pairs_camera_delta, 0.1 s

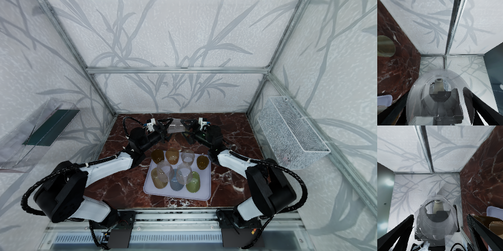R -29 11 688, -82 -43 37, 1 64 77, 94. L -90 1 686, 71 -54 45, 0 -64 -77, 83. Camera 799, 0 -64 -77

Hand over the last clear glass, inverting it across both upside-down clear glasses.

R: position x=-8 y=-11 z=+0 rotation rx=+0.4 ry=+0.0 rz=+0.8 grip=+1 | L: position x=+0 y=+0 z=+0 rotation rx=-0.1 ry=+0.0 rz=+0.1 grip=-13
